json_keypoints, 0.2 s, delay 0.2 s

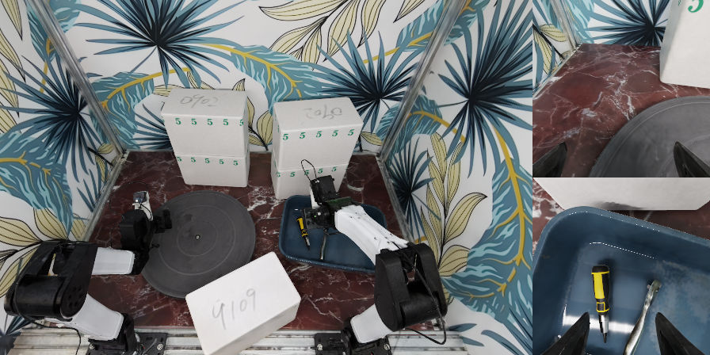R 352 -231 97, 43 2 -90, 13 -99 4, 63. L 387 320 87, 90 17 -39, 17 -98 -4, 94. Camera -109 -55 877, 63 -1 -78, 0 -100 2
{"right": {"points": [300.1, -233.5, 204.7, 346.9, -189.6, 95.1, 357.6, -271.8, 98.2]}, "left": {"points": [278.2, 299.5, 133.8, 396.5, 264.0, 85.0, 377.0, 376.1, 89.1]}}

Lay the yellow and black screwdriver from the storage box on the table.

{"right": {"points": [304.8, -218.5, 197.6, 337.8, -172.7, 84.1, 351.2, -253.6, 85.0]}}
